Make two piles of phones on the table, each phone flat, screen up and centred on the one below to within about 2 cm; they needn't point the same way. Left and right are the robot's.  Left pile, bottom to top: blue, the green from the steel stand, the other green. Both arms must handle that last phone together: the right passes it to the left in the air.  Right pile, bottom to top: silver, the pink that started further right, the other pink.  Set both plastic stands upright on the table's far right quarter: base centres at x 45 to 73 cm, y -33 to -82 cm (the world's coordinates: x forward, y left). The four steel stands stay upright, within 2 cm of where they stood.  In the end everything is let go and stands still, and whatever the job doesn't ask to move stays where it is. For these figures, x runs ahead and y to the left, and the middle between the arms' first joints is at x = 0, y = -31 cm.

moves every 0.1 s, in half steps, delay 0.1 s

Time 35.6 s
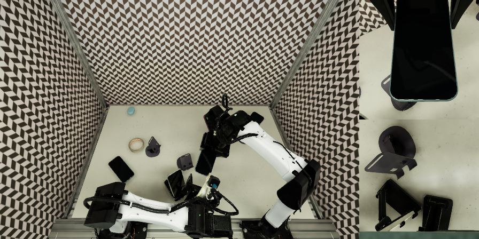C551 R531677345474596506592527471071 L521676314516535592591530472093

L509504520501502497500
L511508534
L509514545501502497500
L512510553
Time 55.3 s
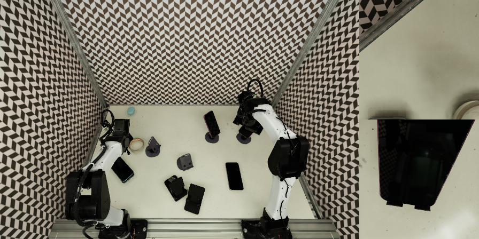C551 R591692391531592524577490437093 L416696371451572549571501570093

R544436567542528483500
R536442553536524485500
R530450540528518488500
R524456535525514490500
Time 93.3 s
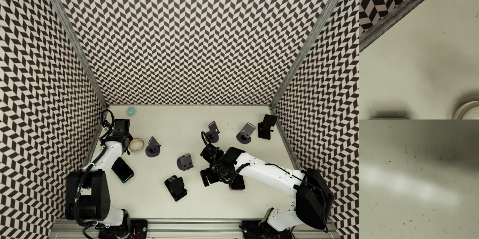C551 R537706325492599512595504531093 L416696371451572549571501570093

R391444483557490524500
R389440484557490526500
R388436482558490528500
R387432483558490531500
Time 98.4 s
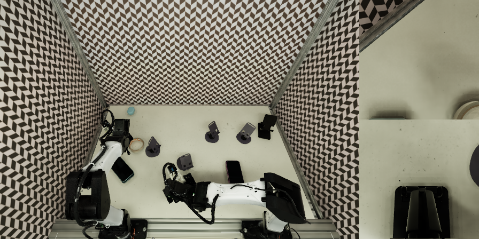C551 R494709322465575555584499554093 L416696371451572549571501570093

R500496500
R500494500
R500496500
R500496500
R500496500
R500496500
R500496500
R500496500
R500496500500502500460
R500496500500502500460
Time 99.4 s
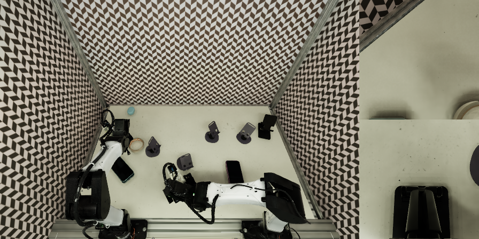C551 R494709322465575555584499555085 L416696371451572549571501570093

R500496500500502500478
R501496502500502500486
R499496503500502500486
R499496503500502500486
R500484500
R500470500
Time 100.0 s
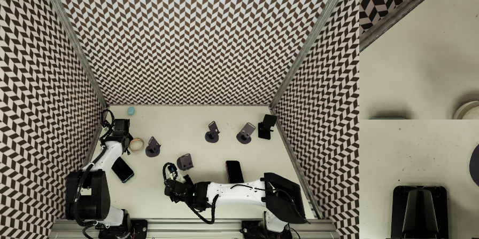C551 R494709322465575555584499554068 L416696371451572549571501570093

R508448504
R514428510
R532404522502504506490
R544392533503506508490
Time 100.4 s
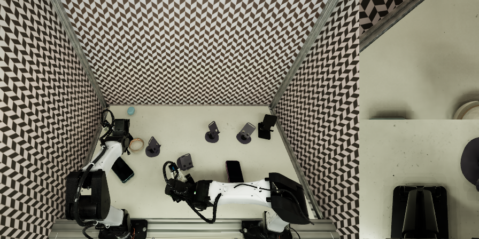C551 R496706322468577555584497554068 L416696371451572549571501570093

R559392540503506508490
R564402541502504503490
R573406547501504502490
R578406553502504499490
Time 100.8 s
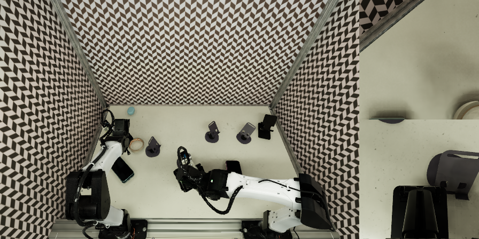C551 R507690329469576557588500548068 L416696371451572549571501570093

R584406566502504499490
R584408573503502501490
R584418583503500501490
R580428588502498499490
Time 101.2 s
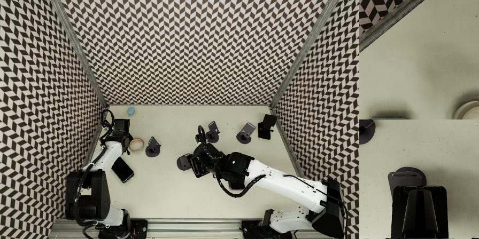C551 R523676341474576560592500540068 L416696371451572549571501570093

R572438594500496500490
R565442598501494502490
R558454606504492502490
R552468615503490501490
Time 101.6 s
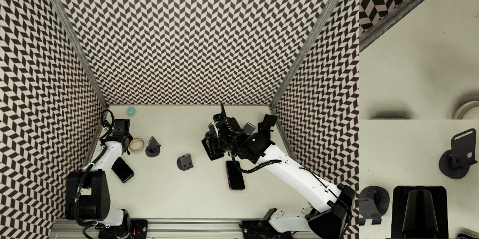C551 R540667358479576562595500532068 L416696371451572549571501570093

R548482620500490500490
R547482625503490501490
R544488627505490504490
R544492627508490504490
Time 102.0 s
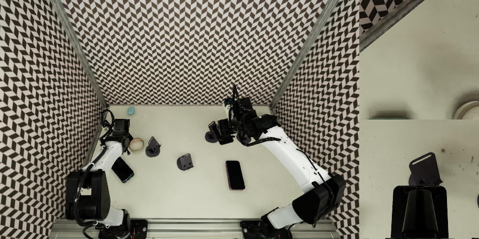C551 R553665377483578561596499527068 L416696371451572549571501570093

R542504631508490504490
R538512636508490504490
R534524637511490505490
R532534638511492505490
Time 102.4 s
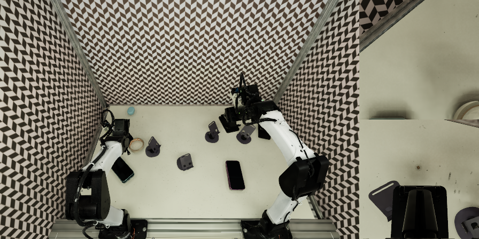C551 R564669396485579560597500524068 L416696371451572549571501570093

R526548633512492504490
R521554633515492504490
R515568628516492506490
R513574625516492506490
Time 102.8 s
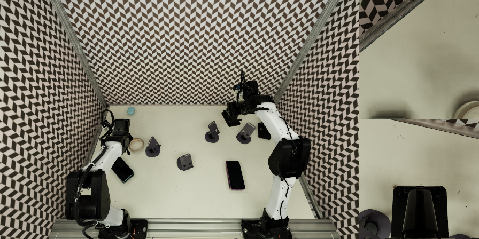C551 R572682414487580558597500522068 L416696371451572549571501570093

R507570612518492505490
R500562599518492505490
R493536578518492505490
R489514566521492505490
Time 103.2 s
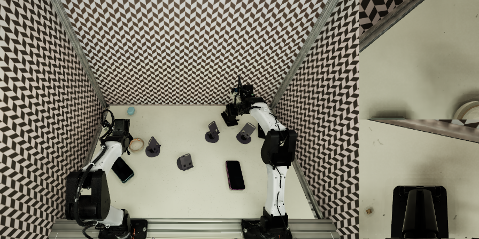C551 R576699426487581557598500522068 L416696371451572549571501570093

R488490550521492505490
R490478541521492505490
R491476536518492505490
R490480531515492504490
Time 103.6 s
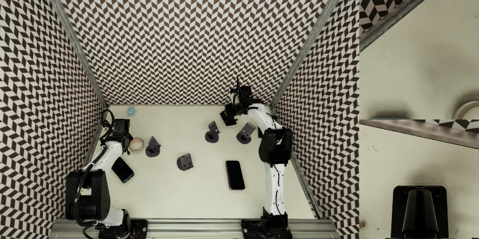C551 R575702430487580558598500522068 L416696371451572549571501570093

R490480531515492504490
R490484528512492504490
R493488525512492504490
R494494516508494502490
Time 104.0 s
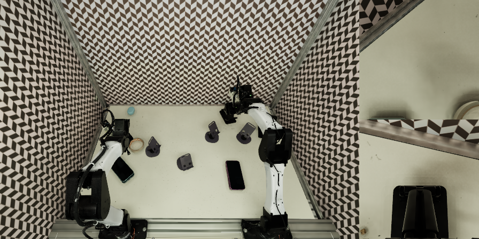C551 R575700432485578561597501524068 L416696371451572549571501570093

R496498508
R497502502
R499506498
R499506498
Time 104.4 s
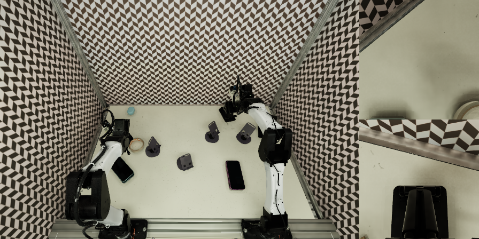C551 R574699434483575564597500526068 L416696371451572549571501570093

R501504497
R501504497
R501504497
R501504497
R501504497
R501504497
R501504497
R501514497
R501526497
R501538497
R501548497
R500542500
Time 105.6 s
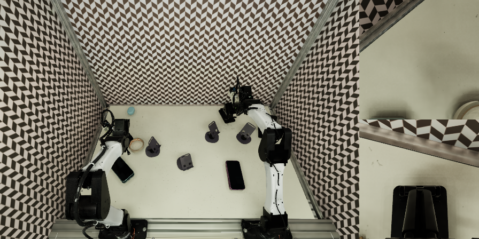C551 R574702433483576563597500526068 L416696371451572549571501570093

R499534503
R498522504
R499512506
R499506503
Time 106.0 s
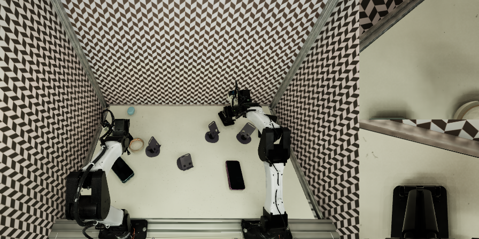C551 R574707433483576562597501526068 L416696371451572549571501570093

R499504503
R499506498
R499506498
R499506498498502501527
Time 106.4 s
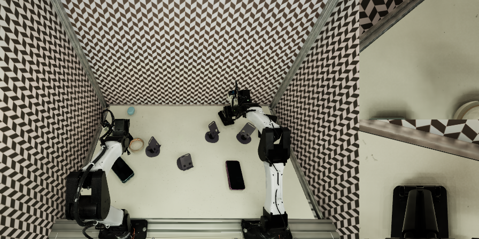C551 R574707434483576563597500526068 L416696371451572549571501570093

R501504497498502501527
R502504499498502501520
R501506494
R500508493
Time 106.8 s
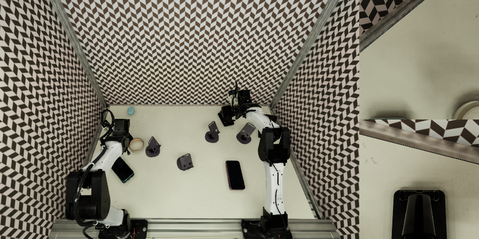C551 R574707434483575564597500526093 L416696371451572549571501570093

R500508493
R504496488
R505484482
R506458474
R506432467
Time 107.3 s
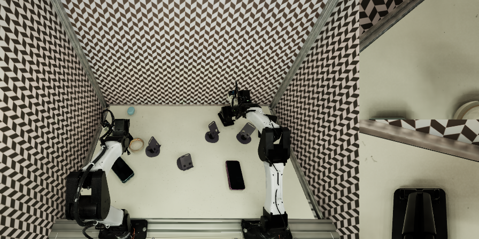C551 R574708434483576563597501526093 L416696371451572549571501570093

R506394477
R504362488
R503362498507500500500
R504380499507500500500
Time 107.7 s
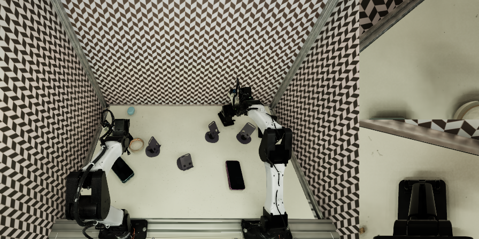C551 R574700432483577561597501526093 L416696371451572549571501570093

R504430488
R505462482
R506474484
R505472489
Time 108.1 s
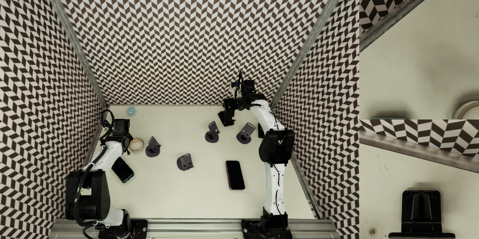C551 R574691432483576562597501526093 L416696371451572549571501570093

R505468494
R504466499
R503466501507500500500
R503472501507500500500
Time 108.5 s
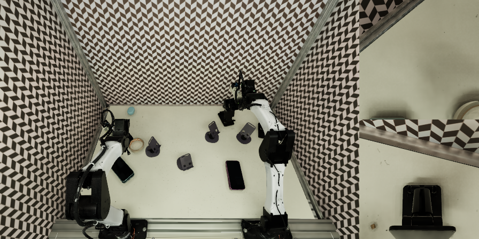C551 R575691431483577561597501525093 L416696371451572549571501570093

R502480499
R500488500
hold
R501510502
